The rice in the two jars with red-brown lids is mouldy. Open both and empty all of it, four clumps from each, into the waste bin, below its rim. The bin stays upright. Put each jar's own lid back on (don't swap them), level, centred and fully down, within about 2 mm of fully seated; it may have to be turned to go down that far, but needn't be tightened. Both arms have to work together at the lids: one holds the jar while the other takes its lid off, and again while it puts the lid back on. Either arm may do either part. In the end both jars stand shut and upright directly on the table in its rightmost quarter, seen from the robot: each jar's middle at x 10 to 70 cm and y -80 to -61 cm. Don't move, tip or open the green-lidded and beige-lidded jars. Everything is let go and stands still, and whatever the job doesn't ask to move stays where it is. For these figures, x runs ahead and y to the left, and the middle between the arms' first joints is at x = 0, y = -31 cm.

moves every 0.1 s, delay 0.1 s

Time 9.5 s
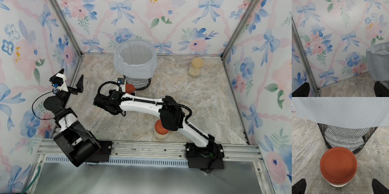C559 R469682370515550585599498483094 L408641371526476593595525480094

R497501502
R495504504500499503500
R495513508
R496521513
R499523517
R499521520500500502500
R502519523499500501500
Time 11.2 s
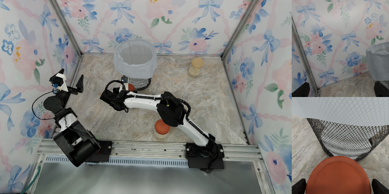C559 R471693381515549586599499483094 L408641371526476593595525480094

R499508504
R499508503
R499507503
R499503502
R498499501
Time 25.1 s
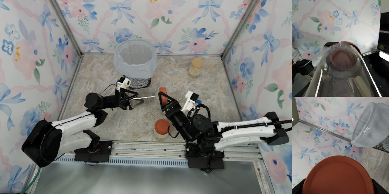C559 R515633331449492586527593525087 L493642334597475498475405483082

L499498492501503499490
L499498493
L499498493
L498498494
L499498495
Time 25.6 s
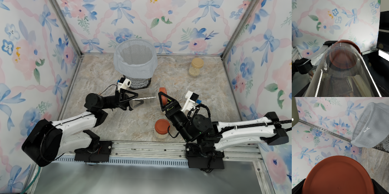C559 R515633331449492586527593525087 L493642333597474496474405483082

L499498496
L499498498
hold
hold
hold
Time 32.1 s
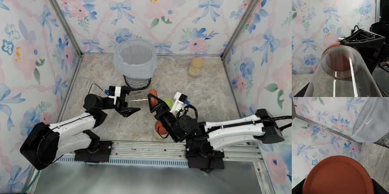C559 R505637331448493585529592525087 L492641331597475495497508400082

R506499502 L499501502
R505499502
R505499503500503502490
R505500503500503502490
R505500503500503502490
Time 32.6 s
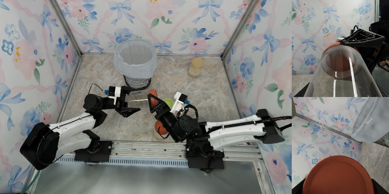C559 R505637331447493585529592526087 L492641330597475494497508400082

R505499503
R504499503
R504499503
R504499503
R504499503
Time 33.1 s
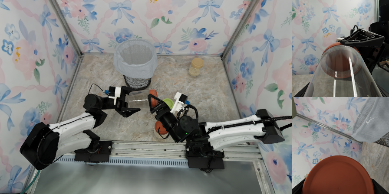C559 R505637331447493584529592526087 L493641330597475494496509400082

R504499502
R504498502
R503498502
R503498502
R503498502
R503498502
R503498502 L499500501499499499514
R503498502 L499500501499499499512
R503499502 L499500501499499499511
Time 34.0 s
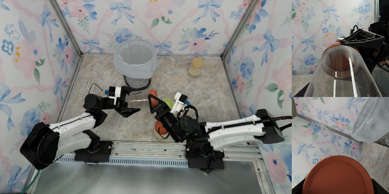C559 R506637331449493585529592525087 L492641330597475494497509400087

R497500499
R494501498500497499490 L501504498
R493502497500497498490 L501504498
R495504498500496499490 L501504498
R497507498500496501490 L501503499
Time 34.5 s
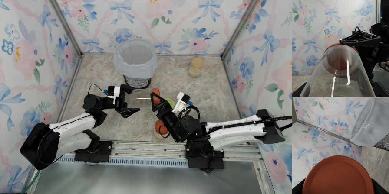C559 R508636332451492587528593524086 L492640331596474496498509400093

R502519500501497499490 L501503499
R505530501502497496490
R512539508505499486490
R517542516509501478490
R527541526511504469490
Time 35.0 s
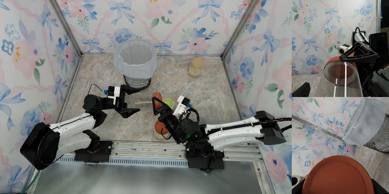C559 R511647334452495588537590525086 L492641331596474496498508400093

R533542533512506461490
R539538538511508458490
R542538539508509457490
R545538539504509458490
R547536538501509460490
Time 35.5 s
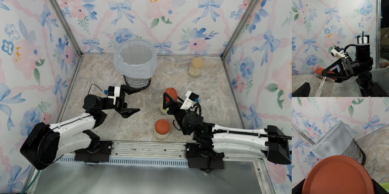C559 R531660350470502595574563522086 L492641331597474496498508400093

R550535536496508462490
R550535534492507464490
R550537530487505467490
R550540527483503469490
R549540523479500474490
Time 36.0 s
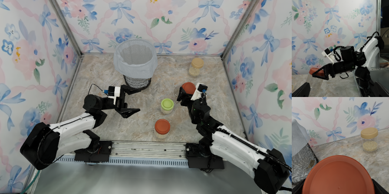C559 R559671365498517598596527497086 L492641331597474496498508400093

R548541521476498478490
R546532519478496486490
R546524518482496492490
R535517515488496497490
R524511513494495500490
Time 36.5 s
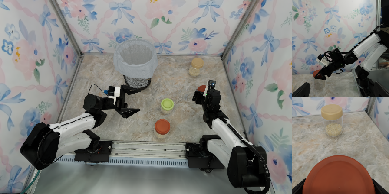C559 R586688371518547587598501480086 L492641331597474496498508400093

R506509510498494501490
R497507508501494502490
R494504507503495501490
R495504504503496502490
R496504502502497502490
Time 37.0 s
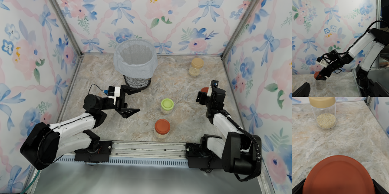C559 R591694373516553583598499482086 L492641331597474496498508400093

R496501502502497502490
R497499503502498501490
R497499503
R497500502
R497500502
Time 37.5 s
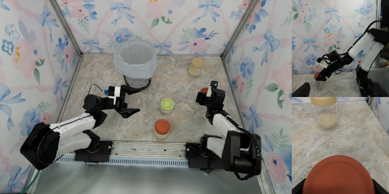C559 R591695373515553584599499483086 L492641331597474496498508400093

R497500501
R498500501
hold
hold
hold
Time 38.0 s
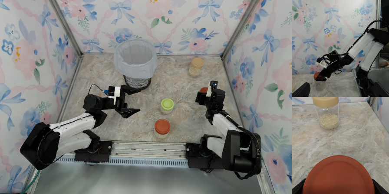C559 R590695373513552584599500484086 L492641331597474496498508400093

hold
hold
R501501500500500501514
R501501500500500501508
R500500500500500500508
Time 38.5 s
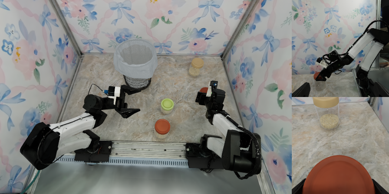C559 R590694373513552585599500484090 L492641331597474496498508400093

hold
R499502499
R500502498
R499505491496500501500 L497499505499498500500
R498507484492500501500 L494499510499496500500
R496500474491500501500 L485500522497491500500
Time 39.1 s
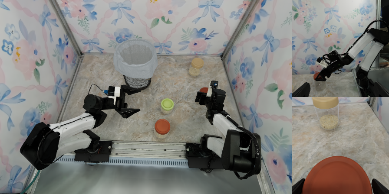C559 R590694372513552584599501484093 L492641331597474496498508400093

R495493466491500501500 L477500533495486500500
R490486461490498501500 L471499539494483499500
R486483459487497501500 L470499538494483499500
R471489458479490500500 L475499529495486499500
R457497455472483500500 L481499521496490499500
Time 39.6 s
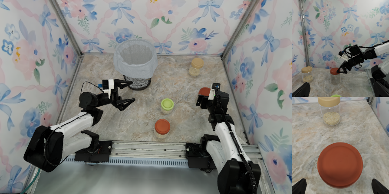C559 R587687363511555583599501487093 L483641345595475517518503402093

R447505450466475497500 L490499511497495499500
R444510445462472494500 L494498506499497499500
R445510442461469490500 L497498503
R449508441462467487500 L497498503
R456505441465467484500 L497498503
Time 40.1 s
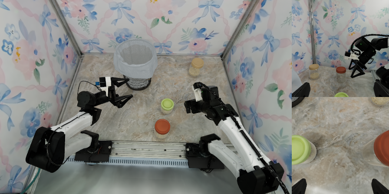C559 R561683349483580557596500528093 L481642348594475522523500403093

R459502441468467482500 L497498503
R460499440471466480500 L498498502
R462497440474465478500 L498498501
R464496444479467478500 L499498501
R466495448483469478500
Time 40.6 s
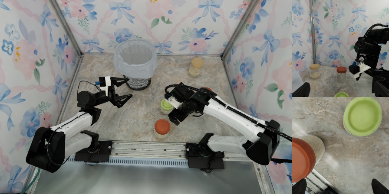C559 R537684331485598515568500573093 L480642349594475523524500403093

R477497458488477482500
R487497468492484486500
R501496481495492491500
R508495489496497493500
R510495493497500494500
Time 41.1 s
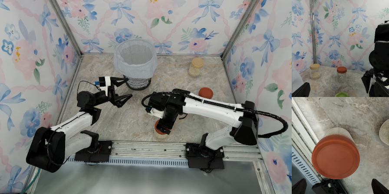C559 R524684320496600502545500589093 L480642349594475523524500403093

R509496493497500495500
R508496494497500495500
R508496494498500496500
R508497495498500496500
R507498495498500497500
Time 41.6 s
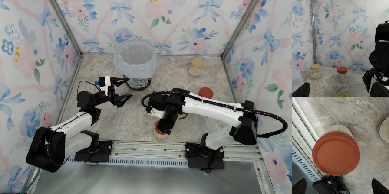C559 R525683319499600500545500589093 L480641349594475524525500403093

R504499497
R502499499
hold
hold
hold
